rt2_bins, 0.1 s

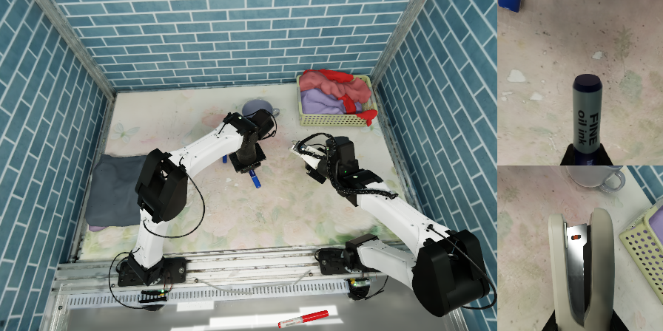R 312 -207 125, 69 23 -68, 65 -60 46, 35. L 302 -8 89, 2 -9 -100, 36 -93 9, 17. Camera -86 6 868, 46 -1 -89, -5 -100 -1

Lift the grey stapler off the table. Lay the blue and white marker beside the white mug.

0 128 128 128 128 128 128 255 146 125 125 121 126 142 255
